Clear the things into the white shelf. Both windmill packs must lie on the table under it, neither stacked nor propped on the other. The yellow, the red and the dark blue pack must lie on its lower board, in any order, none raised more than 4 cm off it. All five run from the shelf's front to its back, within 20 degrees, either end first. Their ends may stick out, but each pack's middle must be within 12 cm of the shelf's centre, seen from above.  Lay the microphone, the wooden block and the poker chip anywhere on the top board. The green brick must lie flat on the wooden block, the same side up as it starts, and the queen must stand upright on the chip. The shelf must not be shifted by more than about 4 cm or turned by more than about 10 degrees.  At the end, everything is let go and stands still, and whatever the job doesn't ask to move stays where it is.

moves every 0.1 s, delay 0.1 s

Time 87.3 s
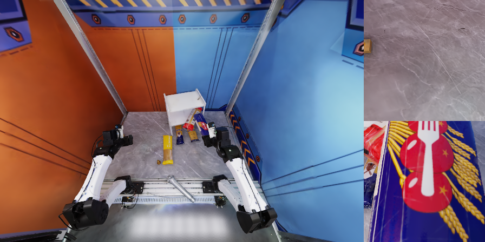C550 R542661353478558578596498528061 L400673356489567574599500514087

R492497506502499500490
R483493513504498501490
R469489526506498502490
R460485536508498503490
R457481544510500504490
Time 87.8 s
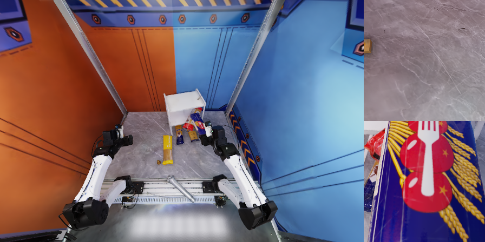C550 R535662357474558577594498533061 L400673356489567574599500514087

R458476548512502505490
R463474552513505506490
R465475553514506506490
R473486553512508505490
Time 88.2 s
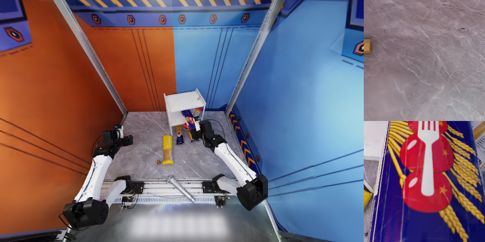C550 R520662370470555578593499537061 L400673356489567574599500514087

R479496552510510504490
R487506547508510503490
R493511544507511502490
R496508535507509502490
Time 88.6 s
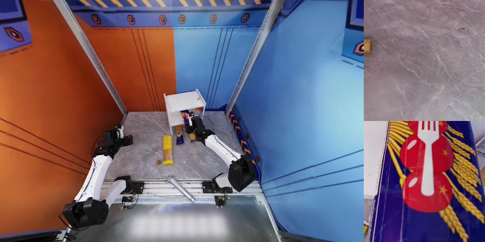C550 R512668384473552581595499532061 L400673356489567574599500514087

R498504531508508503490
R500503523506506502490
R502507518504505501490
R504512512501505499490
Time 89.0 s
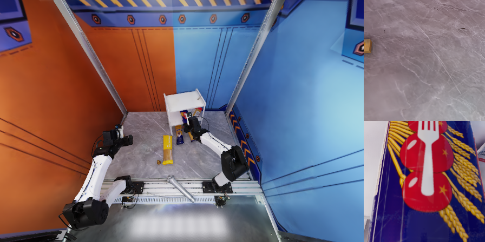C550 R510675391476551583596499529061 L400673356489567574599500514087

R505522508497504497490
R507522504496504496490
R508521501495504496490
R509520499494504496490
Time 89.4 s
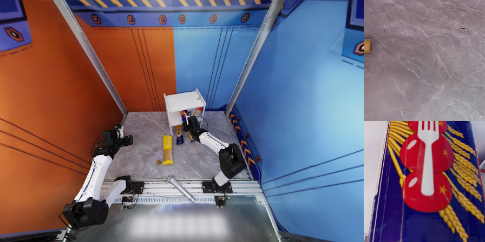C550 R509675394475547584596500528061 L400673356489567574599500514087

R509520498494504496490
R509520498494504496490
R509520498494504496490
R509519498494504496490
R509519497494503496490
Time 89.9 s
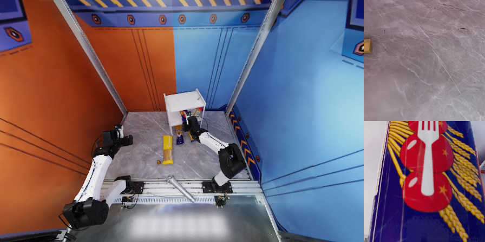C550 R509675395476547585596500528061 L400673356489567574599500514087

R508518497494503496490
R507517496494502496490
R507516496495502496490
R506516496495501496490
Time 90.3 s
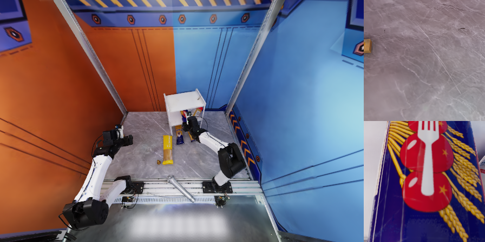C550 R509675395477547585596500526061 L400673356489567574599500514087

R506515495495501497490
R505515495495501497490
R505514495495501497490
R504514495495500497490
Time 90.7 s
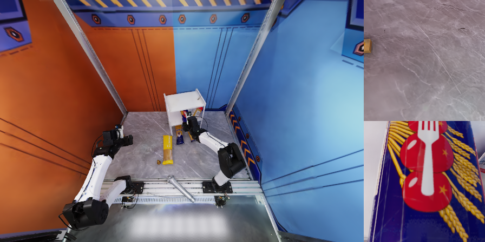C550 R509676395478548585597499526061 L400673356489567574599500514087

R504513495495500497490
R503513495495500497490
R503513496495500498490
R503512496496500498490
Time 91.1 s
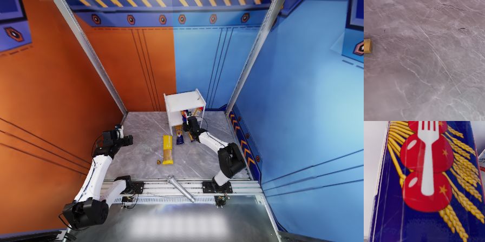C550 R510676395478548585597499525061 L400673356489567574599500514087

R503512496496500498490
R502511496496500498490
R502511496496500498490
R502511496496500498490
R502511496496500498490
R502511496496499498490
R502511496496499498490
R502511496496499498490
R502511496496499498490
R502511496496499498514
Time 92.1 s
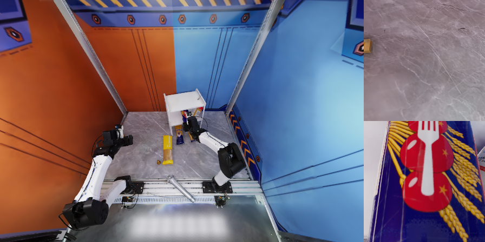C550 R510676395479548585597498525061 L400673356489567574599500514087

R501511496496499498510
R501511496496499498508
R502514495495499498500
R501516493494499498500
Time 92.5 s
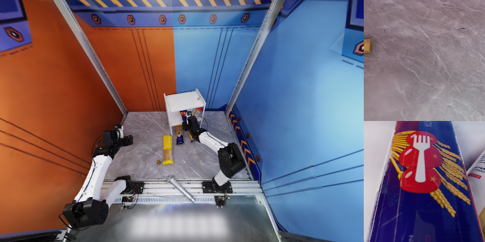C550 R510675396480547586597498524071 L400673356489567574599500514087

R501515493495498498500
R501513494495499499500
R502509490495499499500
R503504486496499499500
R503500483496499499500
R504497480496499499500
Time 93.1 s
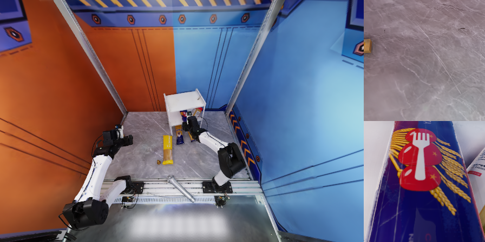C550 R511675395480548586597498524070 L400673356489567574599500514087

R504491477496499499500
R504486475497498500500
R503476472
R500465471502498503500
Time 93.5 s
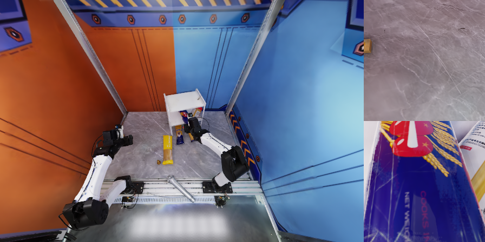C550 R514677389482555582597496523070 L400673356489567574599500514087

R502455469505499503500
R502440472511501506500
R508436473515505507500
R514440474516508508500
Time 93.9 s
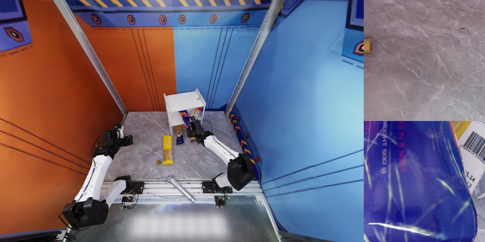C550 R520677378488564576597493521070 L400673356489567574599500514087

R529457472515516507500
R540470471515522507500
R548484471515527507500
R552490474516530507500
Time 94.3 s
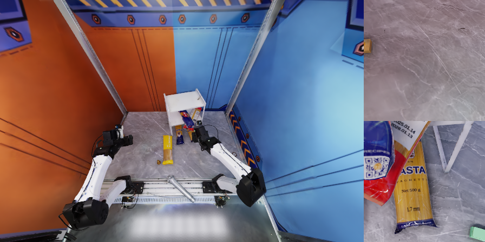C550 R533677365503564577599489505070 L400673356489567574599500514087

R553495478517533507500
R554498482518534507500
R555500484519535507500
R556502484520535507500
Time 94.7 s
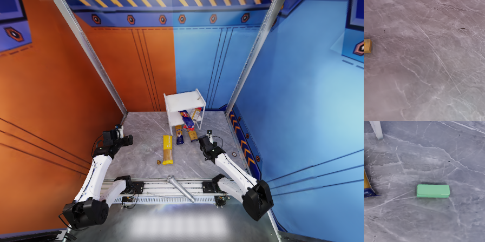C550 R553688352531563571595483474070 L400673356489567574599500514087

R554503485521535507500
R553504486521534506500
R551505488521533505500
R549505490522531504500
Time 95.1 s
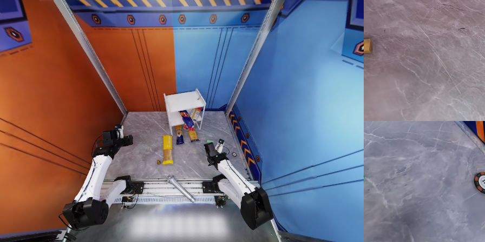C550 R575700340557562554578480440070 L400673356489567574599500514087

R540500499523526503500
R533494507524521502500
R522486518525514501500
R516482524525510500500
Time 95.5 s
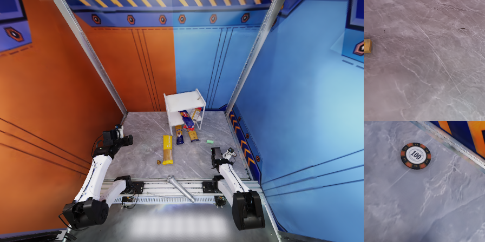C550 R590711328571562533555479419070 L400673356489567574599500514087

R508477529524504499500
R503474532523501498500
R500472533522499498500
R499472532521499498500
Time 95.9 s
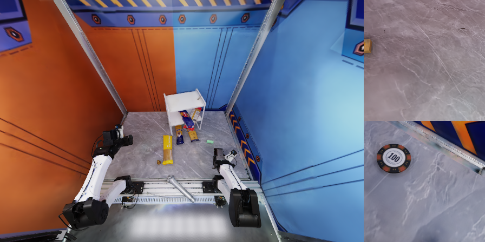C550 R593713327573561529549482415070 L400673356489567574599500514087

R499472531521499498500
R499472531520499498500
R499474528518499499500
R499477525516499499500
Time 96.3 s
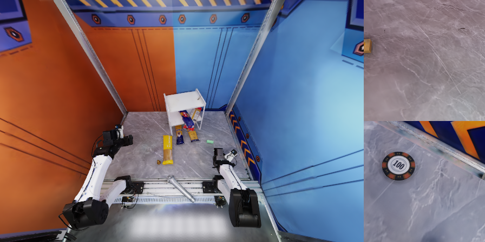C550 R594711328574559532549485414070 L400673356489567574599500514087

R499480521514499499500
R499486516510499500500
R499492510506499500500
R500496505503500500500
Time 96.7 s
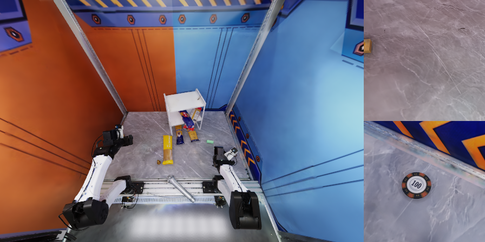C550 R594707333574555539549494413070 L400673356489567574599500514087

R500499502
R500500500
hold
hold
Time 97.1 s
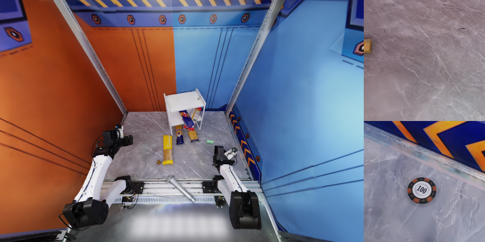C550 R594706334574554540549496413070 L400673356489567574599500514087

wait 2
R506504504499500500494
R512507508499500500494
R523511517
R530517524
R531522529501495501500
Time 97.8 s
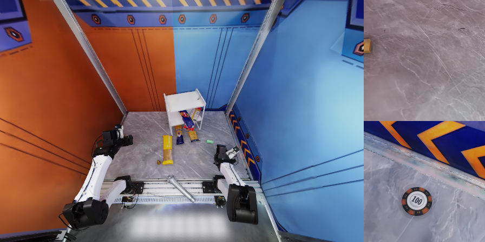C550 R599707336577553536545495411065 L400673356489567574599500514087

R528523533503492501500
R520520531506491500500
R515515528508492499500
R509511523508493499500
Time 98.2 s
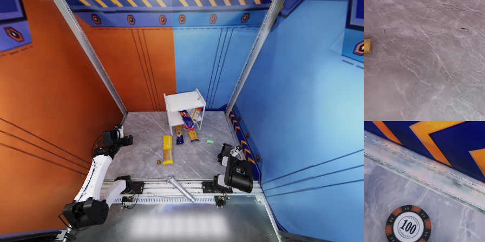C550 R608718341575557532545491411065 L400673356489567574599500514087

R507510516507494499500
R504508512506495500500
R503508508505496500500
R500508505503496500500
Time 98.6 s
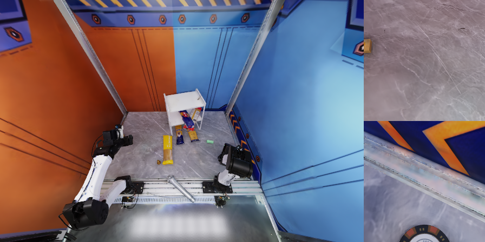C550 R611721345575555537547494412065 L400673356489567574599500514087

R500509503502497501500
R498508500501497501500
R497508498499497502500
R497507496499497502500
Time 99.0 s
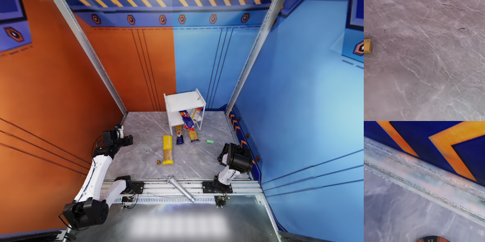C550 R612722347576552539547497412065 L400673356489567574599500514087

R496507496498497502500
R496507496498497502500
R496507496498497502500
R496507495498497502500
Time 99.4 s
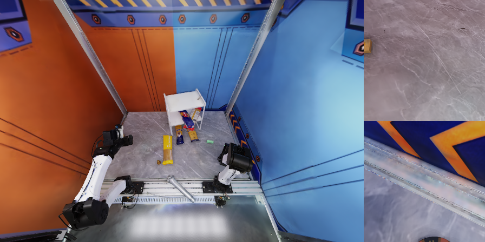C550 R612722348576552539548497412065 L400673356489567574599500514087

R497507496498498502500
R497507496498499502500
R497507496497499502500
R497506496497499502500
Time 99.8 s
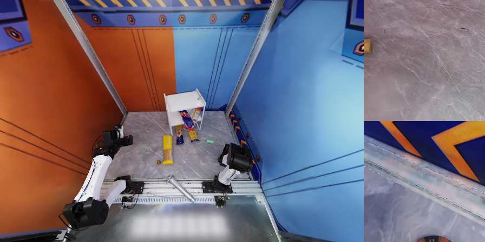C550 R612722347575552541549498413065 L400673356489567574599500514087

R497506496497499502500
R498506496497500502500
R498506496497500501500
R498506496497500501500
R498506496497500501500
R498506496497500501500
R498505496497500501500
R498505496497500501500
R498505496
R498504497
R498504497
R499504497
R499504497
R499504497
R498504498
R498504497
R499504497
R499504497
R499504497
R498504497498500501460
R498504497498500501460
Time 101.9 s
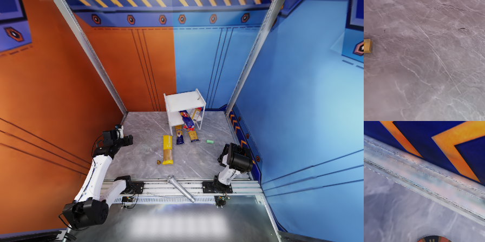C550 R612722348575552541549498413055 L400673356489567574599500514087

R498504497498500501460
R499504497498500501463
R499504497498500501463
R499504497498500501463
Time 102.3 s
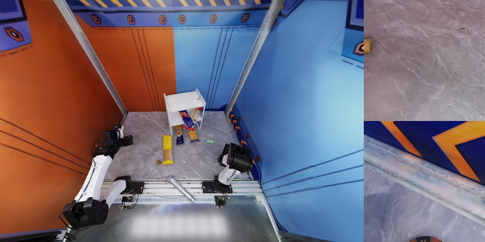C550 R612722348575552541549498413038 L400673356489567574599500514087

R499497498
R499490499
R500483500
R501477503
R503476506
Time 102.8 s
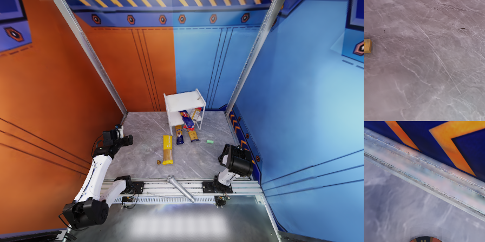C550 R611722345573556539550495414038 L400673356489567574599500514087

R505474511505500498490
R507474514507501497490
R508474516509501496490
R509475517510501495490
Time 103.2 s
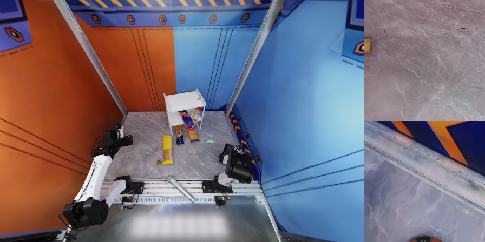C550 R610722343571561535551490414038 L400673356489567574599500514087

R509474517511501495490
R509474517511501495490
R509474517512501495490
R509475518512501495490
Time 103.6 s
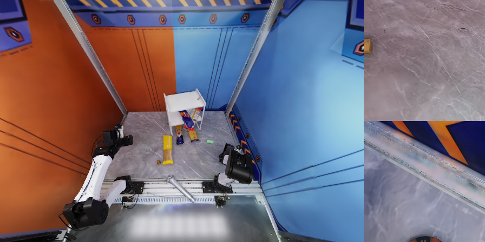C550 R609722343571561535551490414038 L400673356489567574599500514087

R509477517511501495490
R508480515510501495490
R506484511508501496490
R504490506505501497490
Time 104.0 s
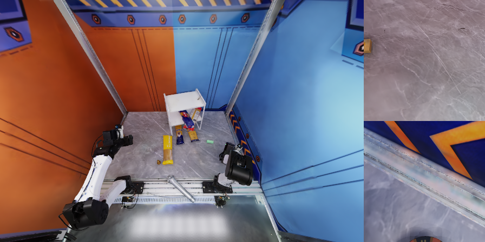C550 R611718346572557539551494414038 L400673356489567574599500514087

R503494503503501498490
R502497501
hold
hold
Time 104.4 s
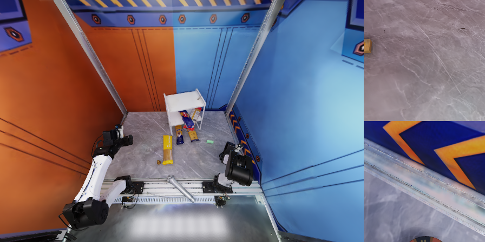C550 R611715348573554541551497414038 L400673356489567574599500514087

hold
hold
hold
hold
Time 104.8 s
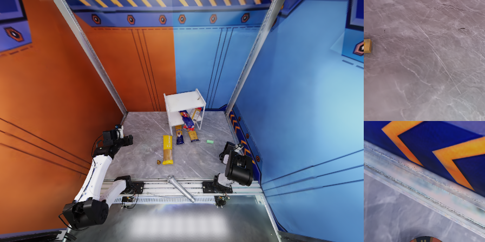C550 R612715348574554541550496414038 L400673356489567574599500514087

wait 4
R498493500
R497485501
R488468506500496500490
R479458509499492501490
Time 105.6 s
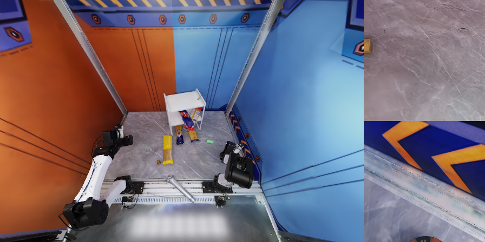C550 R612711348574553541550497413038 L400673356489567574599500514087

R461454515497486501490
R450456517494482502490
R442462518491479502490
R443465516490479502490
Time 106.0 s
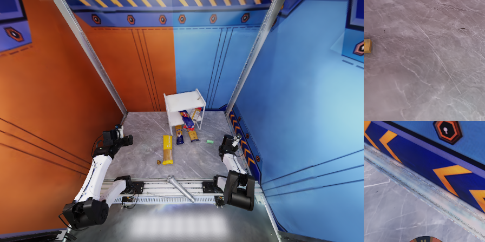C550 R600690358568547557564501423038 L400673356489567574599500514087

R444464516491479501490
R445462517492479500490
R444459519493478500490
R443458521493477499490
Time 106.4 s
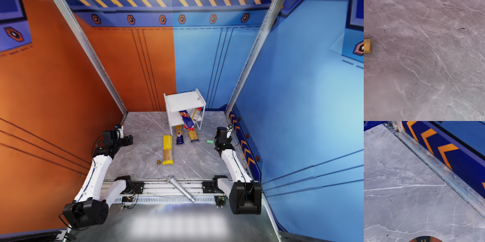C550 R582673367552547571580500440038 L400673356489567574599500514087

R442460524492476499490
R440464525492475499490
R439464525492474499490
R438463525493473498490
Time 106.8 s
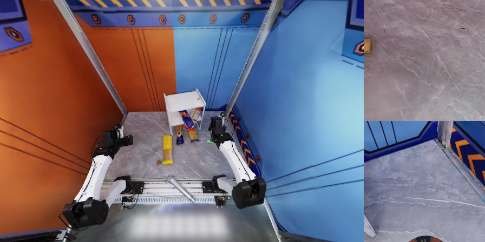C550 R563654377535546581592500460038 L400673356489567574599500514087

R437462526494472498490
R436462526494471498490
R434466529494471498490
R432470531494470498490
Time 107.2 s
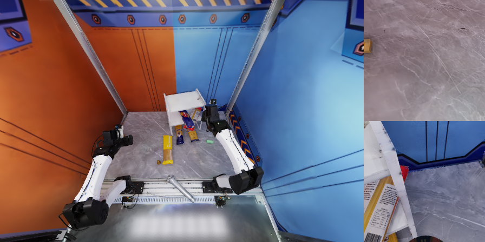C550 R545636387515545588599499484038 L400673356489567574599500514087

R430481535494470498490
R429490537494470497490
R429504541494471497490
R429514544494471497490
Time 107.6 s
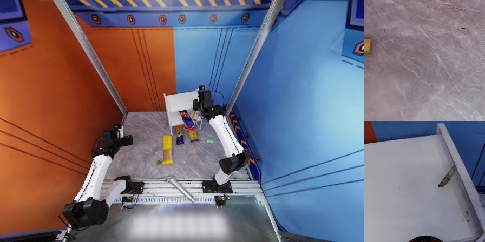C550 R525623401492544590600499509038 L400673356489567574599500514087

R438527539494475498490
R447534534494478498490
R461537521494483498490
R470530515497487499490
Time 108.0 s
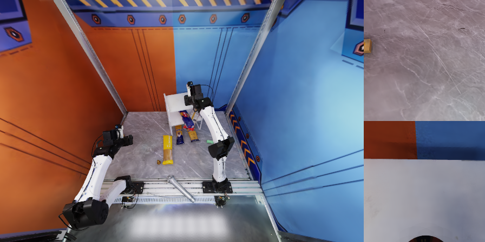C550 R509628416476546585596497528038 L400673356489567574599500514087

R479523508498490500490
R482518506500492501490
R485516505499494501490
R487513503499495501490
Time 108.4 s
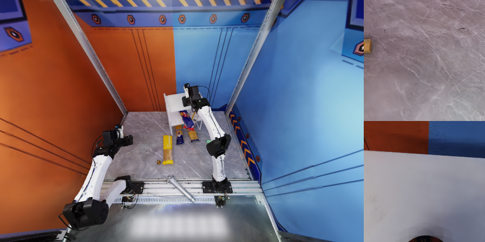C550 R506634418472548583594497534038 L400673356489567574599500514087

R488506502500495502490
R488507501500495501490
R488508501499495501490
R489509500499495501490
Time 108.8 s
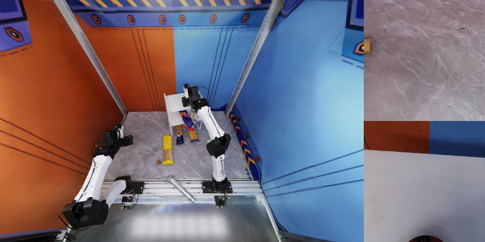C550 R505635419471548583594497534038 L400673356489567574599500514087

R490508500499496501490
R493507501499497500490
R496503501
R499501501
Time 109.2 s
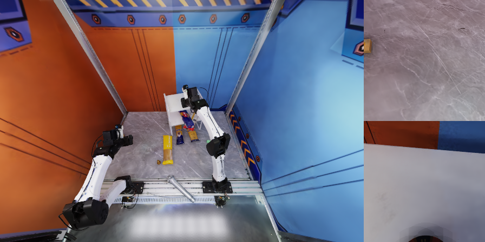C550 R503636419468548581593498538038 L400673356489567574599500514087

hold
hold
R501502501
R501502501
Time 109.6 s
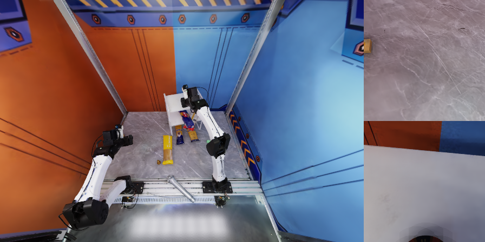C550 R502636419467548581592498538038 L400673356489567574599500514087

R501502501
hold
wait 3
R501499500500500500514
R501499500500500500514
